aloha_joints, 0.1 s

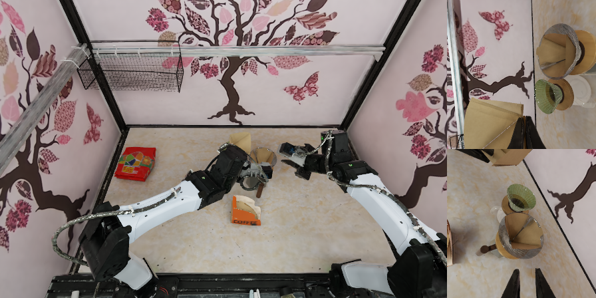R joints 11 73 61 -26 -27 -54, 346 -159 248, 59 58 -56, 81 -37 46, 18. L joints -51 86 67 -6 -24 71, 345 -7 268, 85 -36 -39, -40 4 -91, 1. Camera -152 57 885, 65 0 -76, 0 -100 0
[-0.888, 1.509, 1.175, -0.109, -0.427, 1.246, 0.01, 0.197, 1.279, 1.058, -0.462, -0.475, -0.943, 0.19]

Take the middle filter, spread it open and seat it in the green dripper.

[-0.813, 1.578, 1.320, -0.301, -0.270, 1.140, 0.00, 0.120, 1.349, 0.937, -0.272, -0.607, -0.813, 0.13]
